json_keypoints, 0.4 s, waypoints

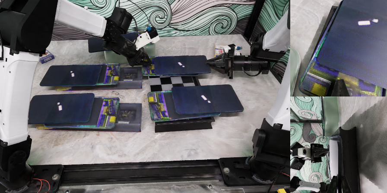R 403 -266 63, 39 89 -24, -7 -23 -97, 7. L 424 -37 61, 20 -69 -70, -96 -27 -1, 0. Camera -218 -13 508, 71 -1 -70, -3 -100 -2
{"right": {"points": [355.9, -372.2, 91.5, 403.7, -262.5, 75.6, 401.9, -268.7, 49.6]}, "left": {"points": [399.9, 45.8, 145.1, 414.9, -39.4, 61.3, 434.1, -33.9, 61.6]}}

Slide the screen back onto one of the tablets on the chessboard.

{"right": {"points": [359.2, -369.9, 90.6, 409.6, -262.0, 71.3, 407.7, -268.0, 48.2]}, "left": {"points": [397.7, 47.6, 139.1, 410.8, -35.3, 52.8, 430.0, -29.7, 52.6]}}
